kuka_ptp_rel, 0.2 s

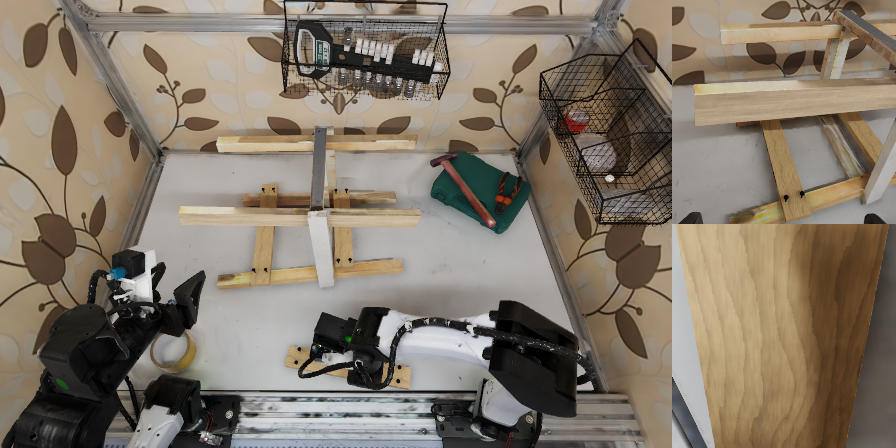R joints 70 96 54 -50 0 -11, 90 -61 21, -1 -2 -100, 99 -16 -1, 44. L joints -9 18 51 -51 4 -3, 170 260 315, 93 -25 -28, -24 -97 7, 67. Camera -98 -1 873, 55 1 -83, 2 -100 0

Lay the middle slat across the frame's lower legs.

R: PTP_REL {A1 -3.19, A2 -4.52, A3 0.51, A4 -3.76, A5 -0.66, A6 1.11}
R: GRIP(0.0)
L: GRIP(68.2)
